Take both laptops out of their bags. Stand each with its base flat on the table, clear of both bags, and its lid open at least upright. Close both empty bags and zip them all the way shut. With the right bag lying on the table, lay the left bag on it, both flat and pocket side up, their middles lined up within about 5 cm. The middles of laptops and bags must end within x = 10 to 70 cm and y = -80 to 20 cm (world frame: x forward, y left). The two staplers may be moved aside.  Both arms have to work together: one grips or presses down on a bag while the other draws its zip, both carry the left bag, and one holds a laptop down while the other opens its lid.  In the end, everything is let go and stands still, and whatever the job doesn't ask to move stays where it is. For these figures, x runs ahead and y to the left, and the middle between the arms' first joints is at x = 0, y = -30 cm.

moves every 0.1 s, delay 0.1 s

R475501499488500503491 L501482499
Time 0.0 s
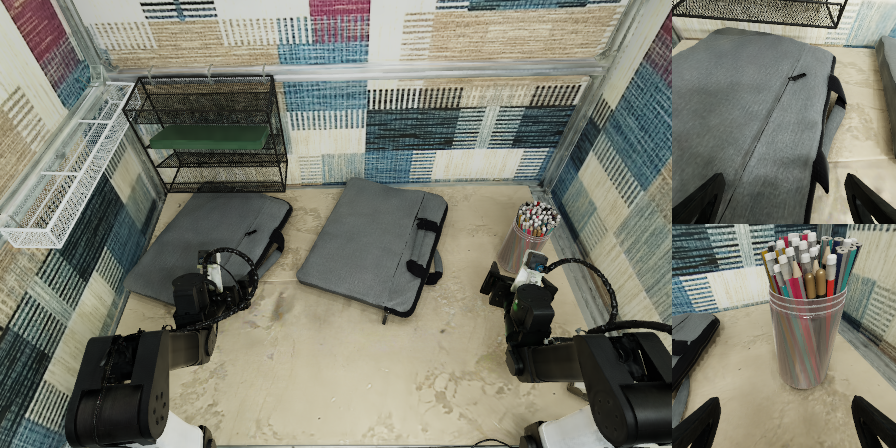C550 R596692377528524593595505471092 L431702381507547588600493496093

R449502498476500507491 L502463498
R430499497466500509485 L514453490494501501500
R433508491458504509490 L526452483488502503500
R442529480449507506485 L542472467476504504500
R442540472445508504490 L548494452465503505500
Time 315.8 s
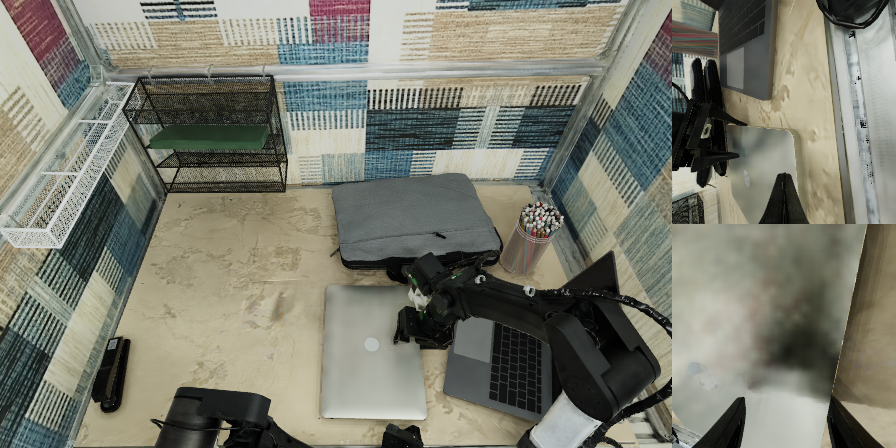C550 R534714344467594498594533496057 L532707299545558568489579439000

R492497504502499504500
R492496504502499504500
R492494504502499504500
R491493504502499504500
R491491504502499504500
R491490504502499504500
R491489504502499504500
R492487504501499504500
R493488504501500504500
R494489503501500504500
R495487501501500505500
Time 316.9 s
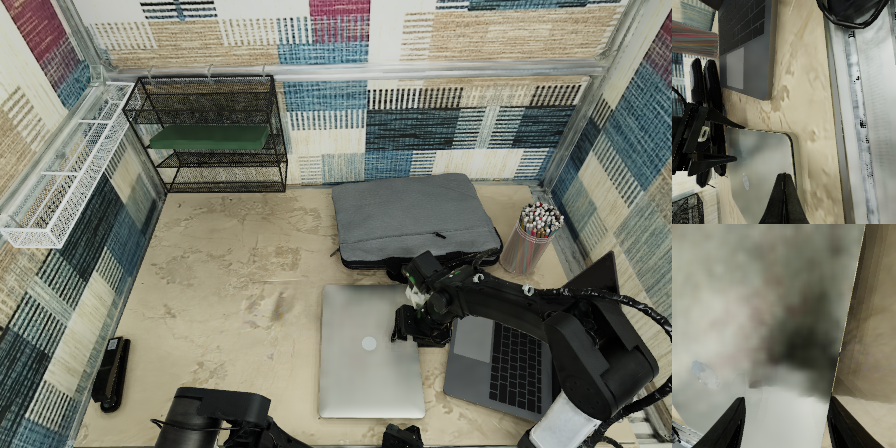C550 R532713344467594499594533497057 L532707299545558568489579439000

R495483501501500506500
R494478501501500507500
R493473501501500508500
R492467501501500510500
R492462501501500511500
R491458500501500512500
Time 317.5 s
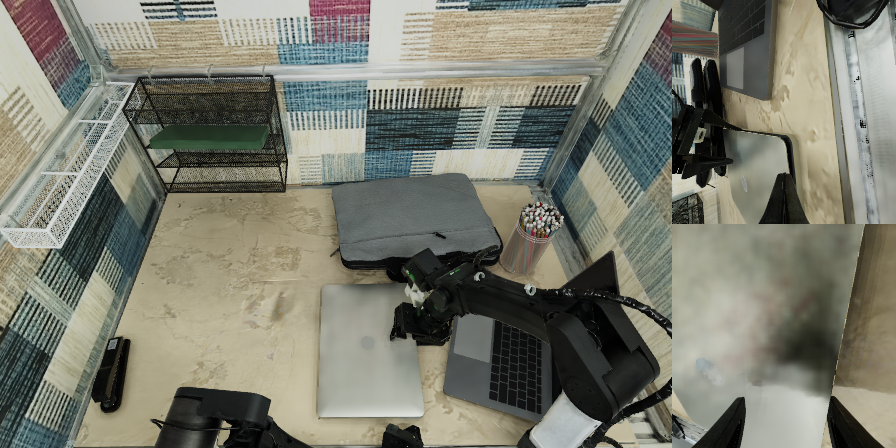C550 R531710345464593499593536497057 L532707299545558568489579439000

R491456500501500512500
R491456499500500512500
R491456499500500513500
R493465498500501511500
R495473498500501509500
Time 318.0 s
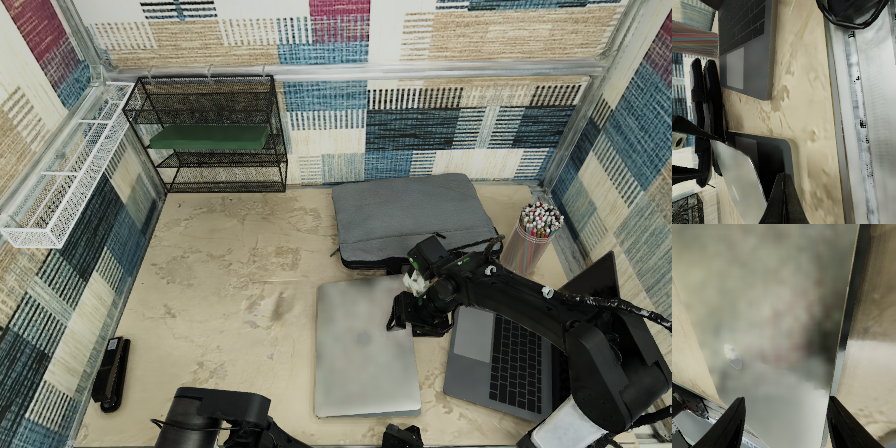C550 R528700346457590499590543498057 L532707299545558568489579439000

R497480498500501507500
R498482498500500506500
R498482498500500506500
R498482498500500506500
R498485498500501505500
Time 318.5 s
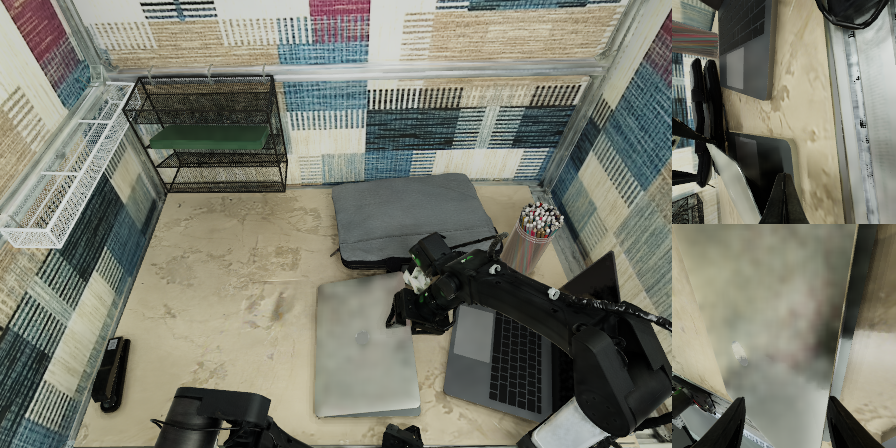C550 R528697346454589500589546497057 L532707299545558568489579439000

R499491498500500503500
R501497498
R502502498
R503503498
R503503498
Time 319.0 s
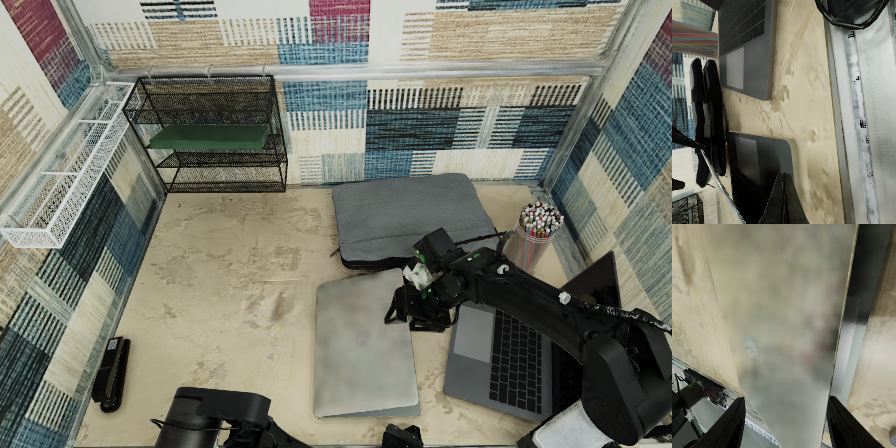C550 R527694346450587500587550498057 L532707299545558568489579439000

R503503498
R502503498
R502503498
R502503498
R502503498
R502503498
R500505499499499498524
R499507500499497498524
R497516501499498497513
R495525501500498495500
R493522501500498495500
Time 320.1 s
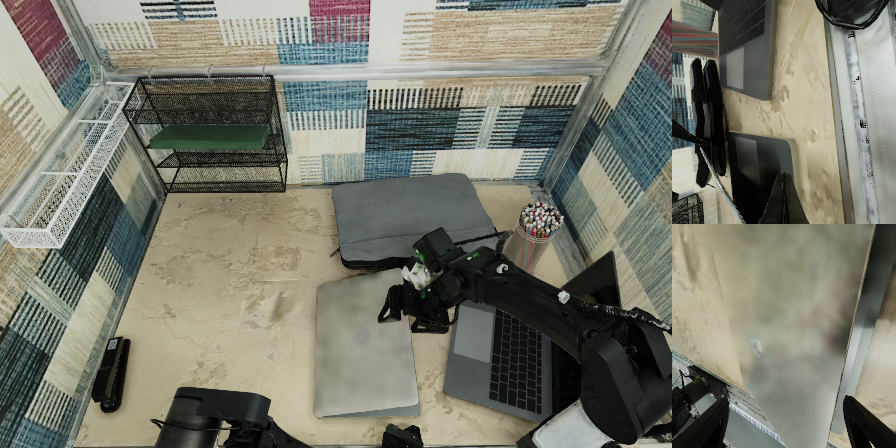C550 R525695345449586498586551499080 L532707299545558568489579439000

R493515501501499496500
R495508502501501496500
R494504504501501497500
R493498505501502497500
R491492506501501497500
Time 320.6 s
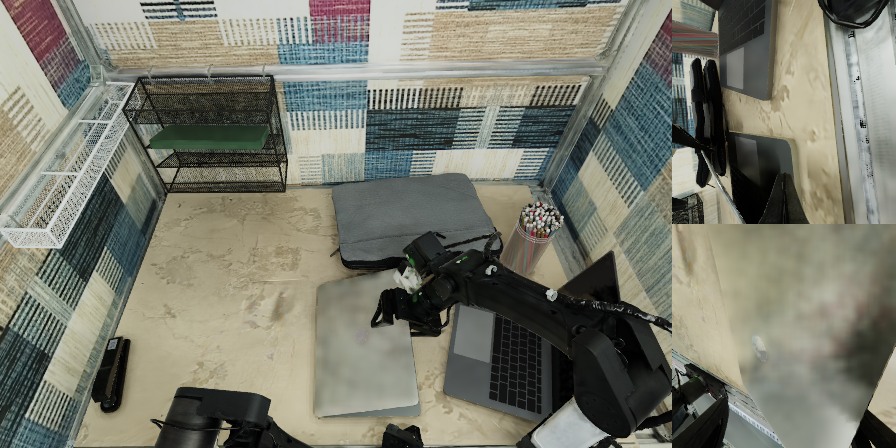C550 R522696344449586496586551499080 L532707299545558568489579439000

R488486505502501498500 L499503508500499500500
R487484505 L498506515
R486482505502500498491 L498508521500498500500
R484478505502500498491 L499508525
R482476505502500498488 L502506523500499500500
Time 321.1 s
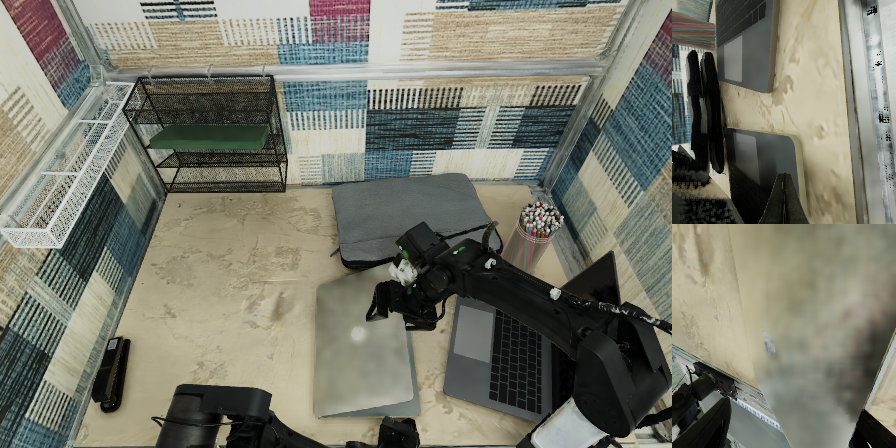C550 R518687344450586496586550499073 L530709305542559569491578439000

R480476505502501498493 L502508522
R487487505502501497500 L503506513
R495498505501502496500 L503506506
R501507505501502495500 L504507500
R502509506501502495500 L504510499
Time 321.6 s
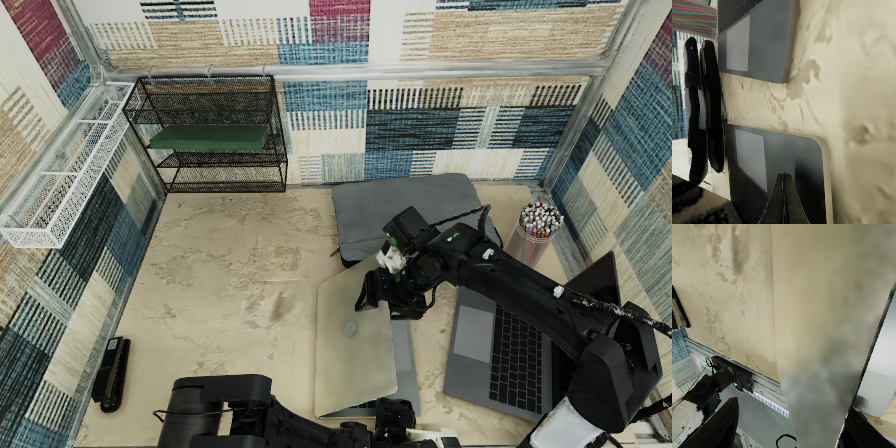C550 R513678344448585497585552500066 L530710311542559569493578438000

R502510506501501495500 L502513499
R502510506501501495500 L501516499
R499505505501501496500 L501517499
R495499503501501497500 L501517499
R489490502501501498491 L502514499
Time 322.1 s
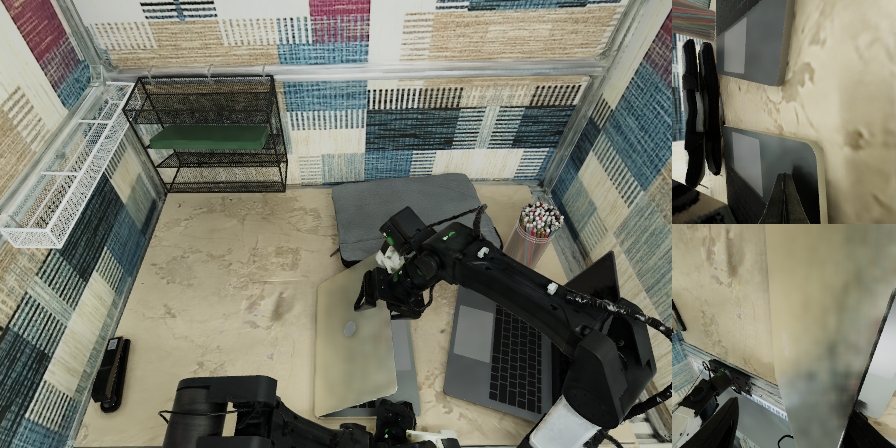C550 R512680345450587497587550500066 L530712311542558569493578438000

R484485501501501499491 L501511500
R474479501501500500487 L501510500
R466475500501500500491 L501509499
R459477500501501498489 L500509499
R455480500501501496493 L500510499
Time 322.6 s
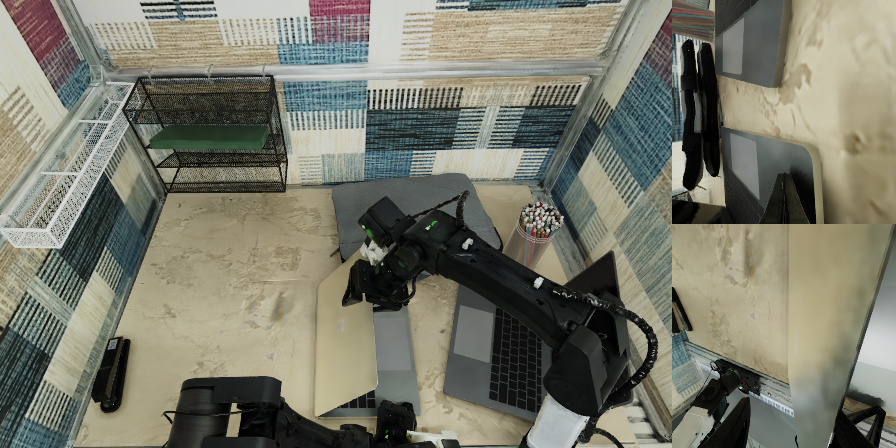C550 R501671345452588498588548501047 L531713311543558569494578438000

R454486500500502495494 L500508500
R455490500500502494500 L500505500
R459497500500503493500
R462500500500503493500
R469505499501503496500
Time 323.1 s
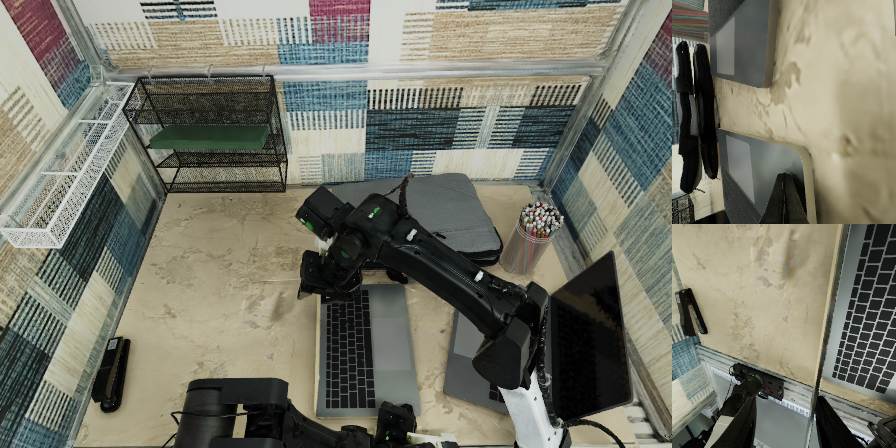C550 R480666346457590498590543502041 L531715311543559569491578439000

R475508499502504498500
R480510498502504500500
R475509500503504503500
R479508501502502503500
R483507502502502503500
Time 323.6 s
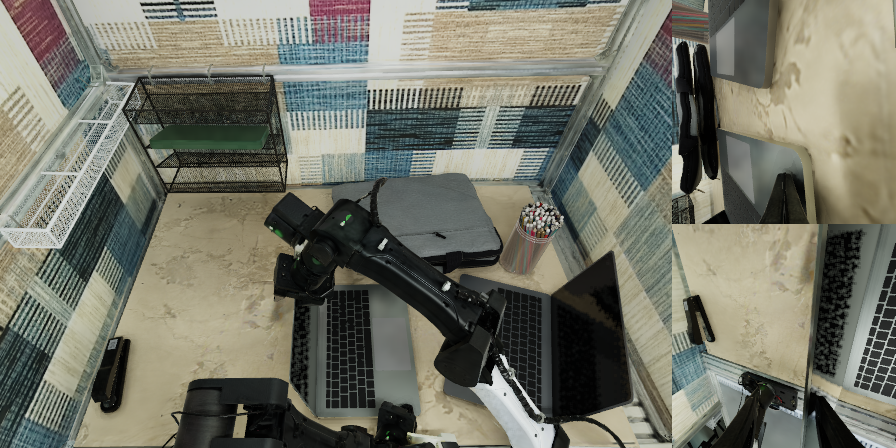C550 R471667345456590503590544501041 L531715311543559569491578439000

R494494504502501504500
R504481505503502505500
R514473505503501504500 L499488500
R524465505503501504500 L499475500
R542465503501500500511 L499460500500499500514
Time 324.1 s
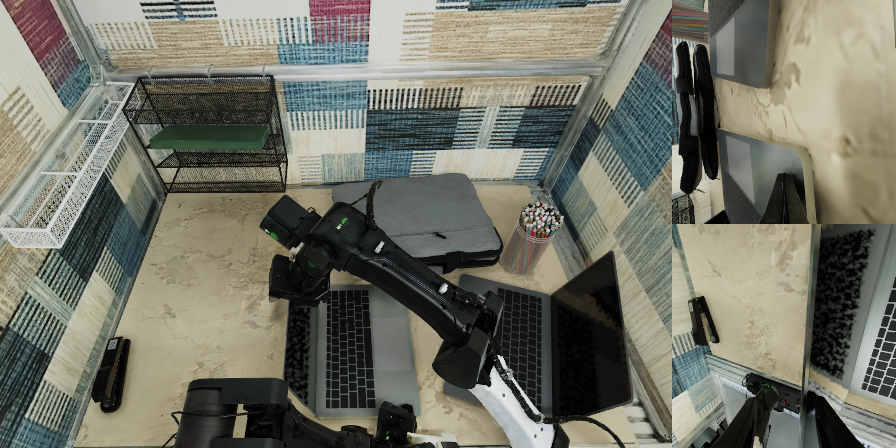C550 R471665344455589503589545500041 L530715311542559569490578439000

R558468504499499496511 L502445500500499498512
R568476504498498493515 L505432501500499496537
R572486501497497491509 L503429501500499497528
R551495497497497493505 L499450500500499499515
R529496496499497496500 L496471500
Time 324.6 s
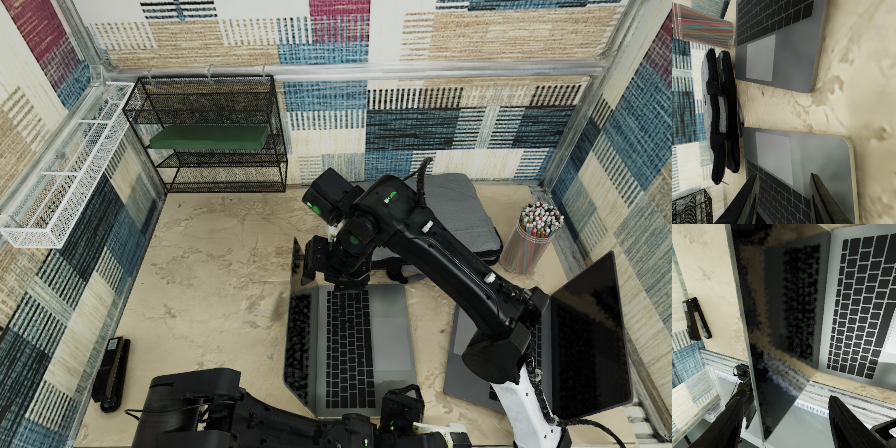C550 R493657346461592501592539497060 L532694311544558569493579439040

R512496497500497499500 L494488500
R507498496500497499500 L495491500
R506498497 L499488500
R506498498 L501487500
R505498498 L503486500500499496500
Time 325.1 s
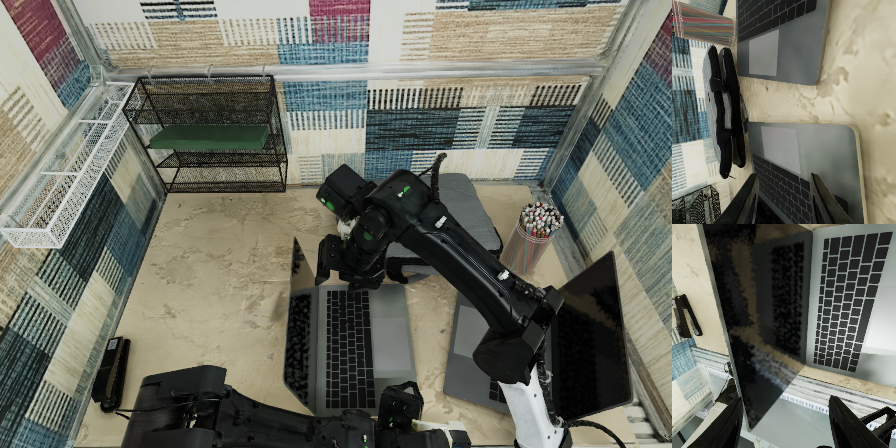C550 R495656346461592500592539499060 L530694311540560569489578438040

R504497499 L504489500500500496500
R503497499 L503493500
R502496499 L501498500
R501497500
hold
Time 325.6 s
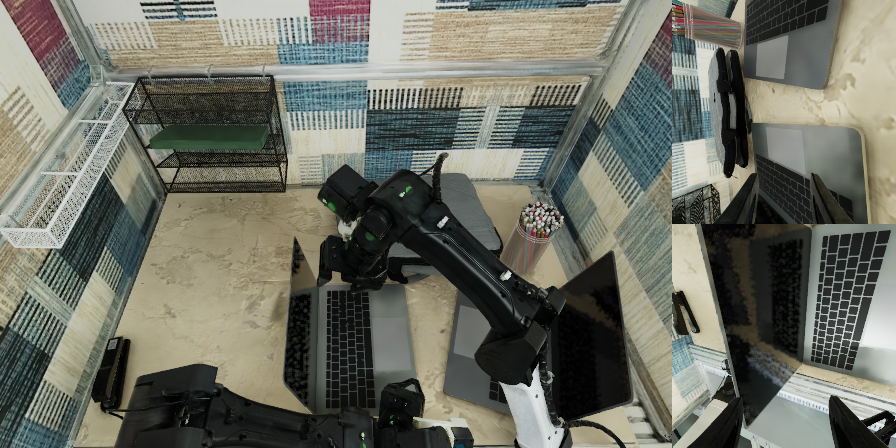C550 R496656345462592500592538500060 L530691311542559569491578438040

hold
hold
hold
hold
hold
hold
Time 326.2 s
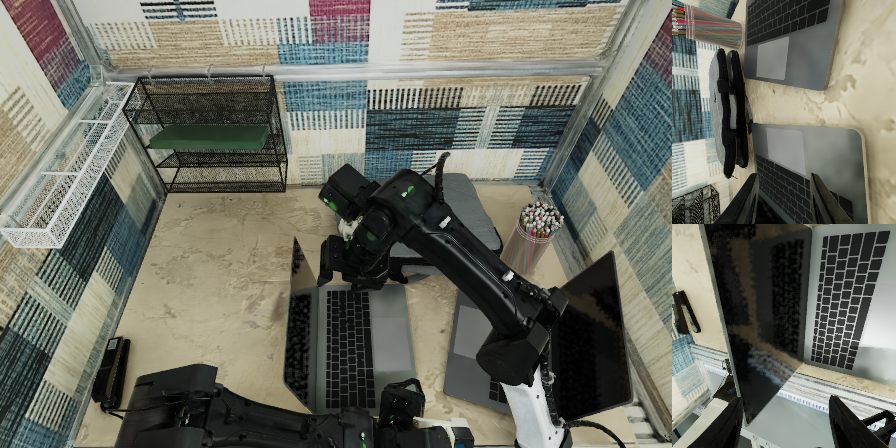C550 R496656345462592500592538501060 L531691311542559569492578438040

hold
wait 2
R516517501
R533533502
R546540504501500501500
R542532513506499506500
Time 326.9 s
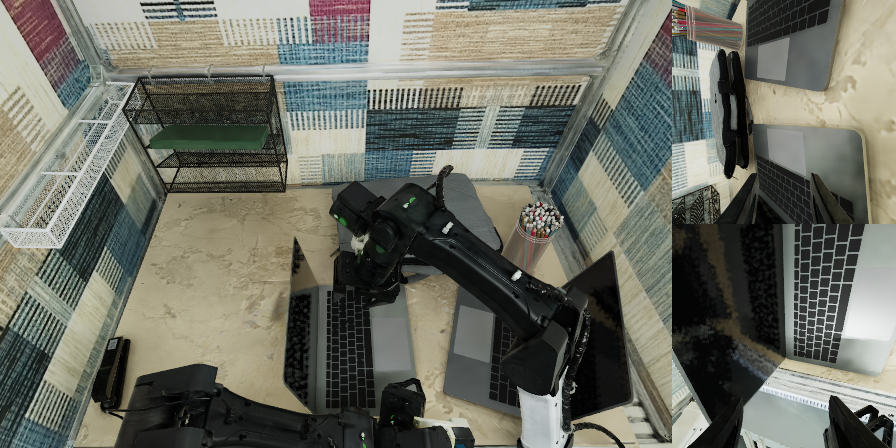C550 R508668342469595493595531496060 L531691311543559569492578438040

R536531515508498508500
R536536513507497506500
R536540512506496505500
R536540512505496504500
R528540512505496504500
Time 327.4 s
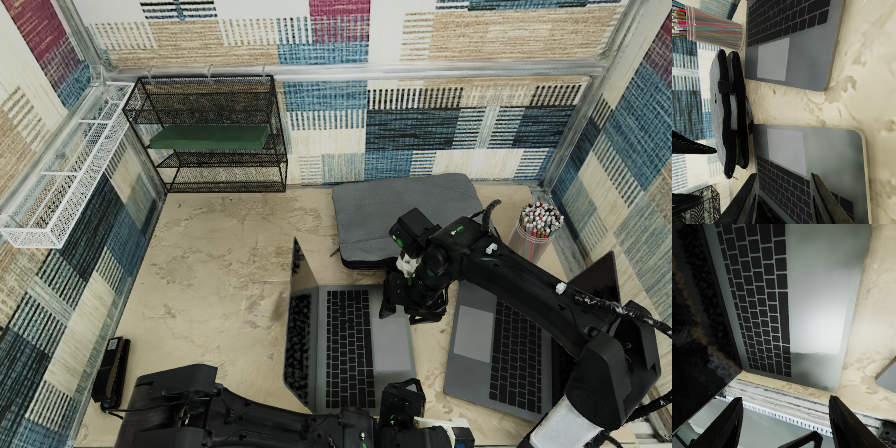C550 R528686343467594495594532495060 L531691311543559569492578438040

R520539511506496504500
R509539510506496505500
R502539509506496505500
R497535511506497505500
R495535512505498504500
